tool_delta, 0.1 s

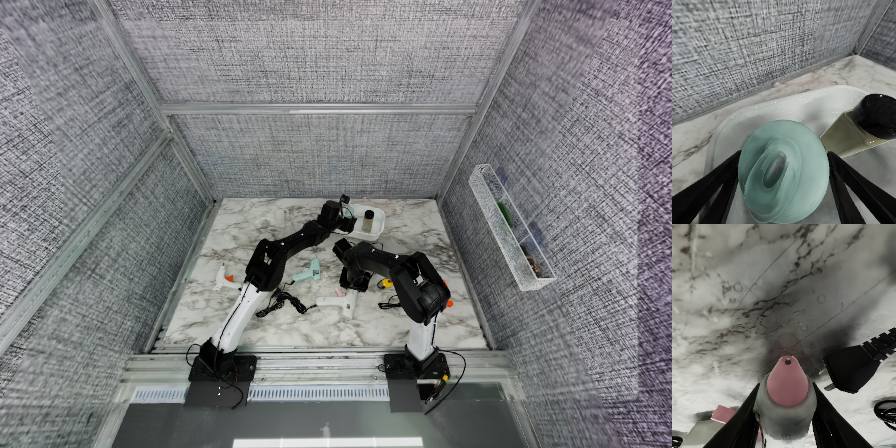R 69 869 388, 0 100 0, 97 0 -25, 42. L 49 813 707, 50 47 73, 83 0 -56, 87. Camera 887, 0 78 63, 100 0 0

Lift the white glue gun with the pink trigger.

R500500500500500500458 L516500482500503500499
